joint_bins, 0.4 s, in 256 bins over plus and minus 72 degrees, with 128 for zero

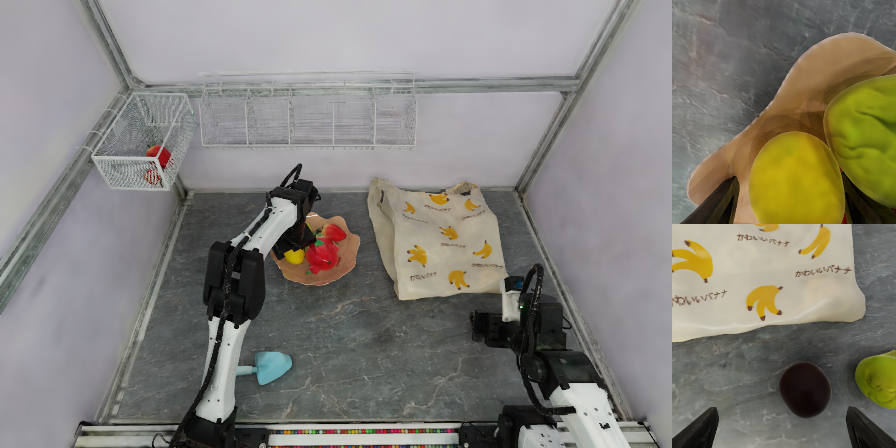R joints 0 38 27 -36 -2 4, 232 -300 119, 69 3 -72, -4 -100 -8, 91. L joints -18 134 119 -68 -12 -50, 469 184 61, 16 16 -97, 54 -84 -5, 71. Camera -112 57 891, 63 0 -78, -1 -100 -1

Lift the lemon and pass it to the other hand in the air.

172 119 121 161 130 177 243 128 128 127 129 128 128 187
